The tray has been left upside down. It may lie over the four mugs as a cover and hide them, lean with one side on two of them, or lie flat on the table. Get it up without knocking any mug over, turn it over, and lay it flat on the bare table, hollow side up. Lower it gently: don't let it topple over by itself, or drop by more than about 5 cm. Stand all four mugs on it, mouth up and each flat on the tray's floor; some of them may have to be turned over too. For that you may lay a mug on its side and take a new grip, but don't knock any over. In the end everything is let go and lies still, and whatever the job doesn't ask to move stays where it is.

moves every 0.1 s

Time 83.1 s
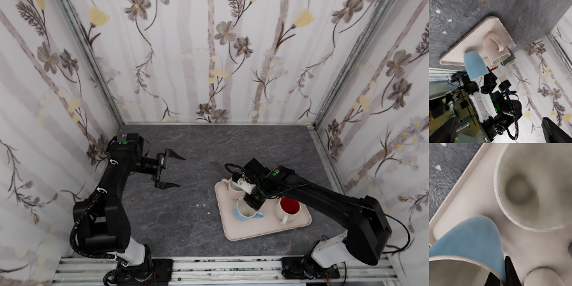C551 R538702338485598515565499576007 L472669353588547508517454587093

R516513486491509493495
R514509487493508494495
R509504492495506496495
R506501495497504498495
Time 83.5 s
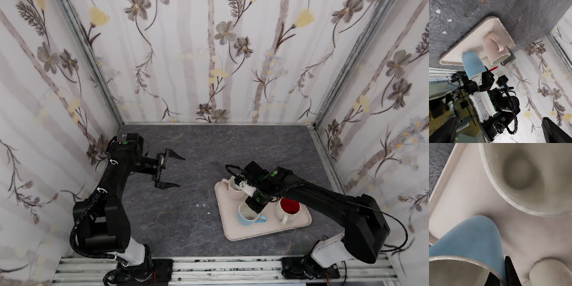C551 R542704335491599509570500572007 L472669353588547508517454587093

R503501498
hold
hold
hold
hold
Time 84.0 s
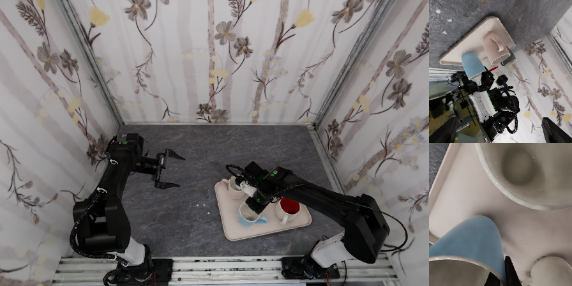C551 R542705334492599508571500571007 L472669353588547508517454587093

R499499500501499500525
R499500500501499500525
R499499500501499500518
hold
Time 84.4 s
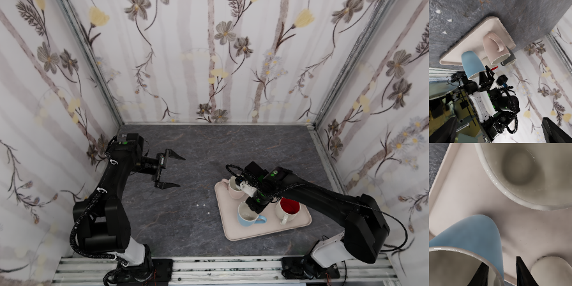C551 R542705334492599508571500571030 L472669353588547508517454587093

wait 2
R500492500
R501485500
R501473499
R501462499
R502455497
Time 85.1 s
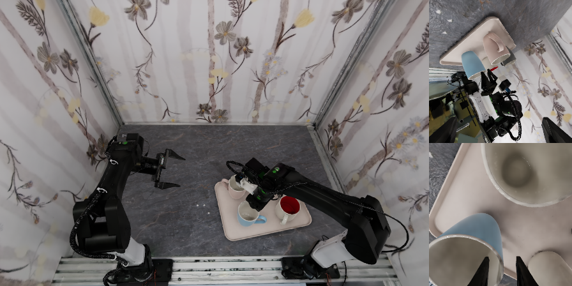C551 R541698335491599509571500571030 L472669353588547508517454587093

R505454495
R507455493
R507456492497500498500
R508470492497500498500
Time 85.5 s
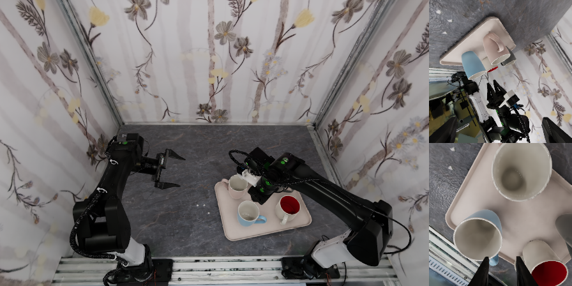C551 R541685335489599511571500571030 L472669353588547508517454587093

R508485492497500498500
R508498493497500497500
R506499495498500497500
R504499497
